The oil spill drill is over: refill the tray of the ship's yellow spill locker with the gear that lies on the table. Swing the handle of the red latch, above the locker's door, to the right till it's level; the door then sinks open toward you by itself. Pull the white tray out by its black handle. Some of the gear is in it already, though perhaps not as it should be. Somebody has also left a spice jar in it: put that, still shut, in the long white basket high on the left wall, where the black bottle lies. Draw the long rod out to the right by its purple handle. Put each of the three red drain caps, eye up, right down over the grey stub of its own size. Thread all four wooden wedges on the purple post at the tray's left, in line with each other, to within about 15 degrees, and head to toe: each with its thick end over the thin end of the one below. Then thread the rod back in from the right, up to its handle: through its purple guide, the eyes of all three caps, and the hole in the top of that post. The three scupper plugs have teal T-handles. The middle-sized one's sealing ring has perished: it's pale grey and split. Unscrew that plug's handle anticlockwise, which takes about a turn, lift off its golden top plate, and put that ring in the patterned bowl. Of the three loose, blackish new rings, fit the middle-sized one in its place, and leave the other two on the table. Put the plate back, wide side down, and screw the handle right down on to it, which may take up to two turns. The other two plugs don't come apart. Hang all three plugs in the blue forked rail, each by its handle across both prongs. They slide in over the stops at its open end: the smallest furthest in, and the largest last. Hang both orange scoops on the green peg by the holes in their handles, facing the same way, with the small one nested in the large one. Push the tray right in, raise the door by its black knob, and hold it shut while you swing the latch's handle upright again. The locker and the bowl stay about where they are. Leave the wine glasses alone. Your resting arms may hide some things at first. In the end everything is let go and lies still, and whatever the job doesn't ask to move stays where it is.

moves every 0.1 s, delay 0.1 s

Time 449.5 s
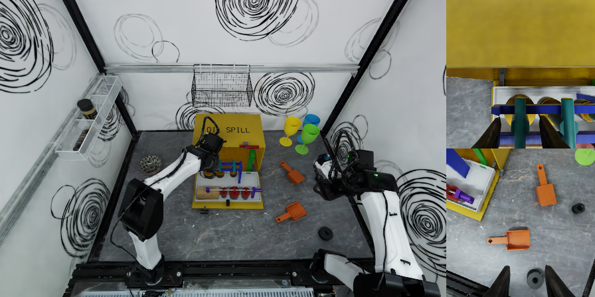C551 R592671341484589543592499538040 L485688380501585552600499500042

R492524496494479487500 L497489487498500501500
R493526496494477485500 L495483481497499502500
R493525497494477485500 L501469481502503499500
R494524498495478486500 L510453486509507496500
R497519500497483489500 L512453491511508494500
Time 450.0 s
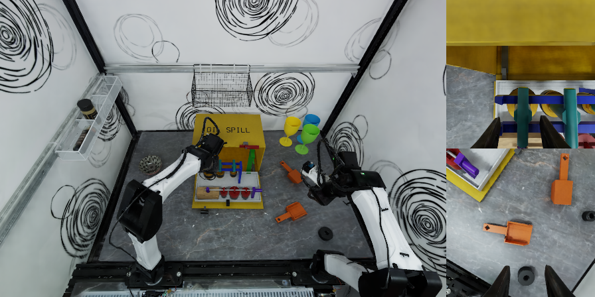C551 R588678339487594533579490561040 L485686377500586551600500500043

R497519499496483489500 L514462491513512494500
R495520499496480488500 L516473491515516494500
R492524498495477487500 L519483486516520494500
R492526497494476487500 L523484484518523493500
R493525497495476487500 L526482485520524491500
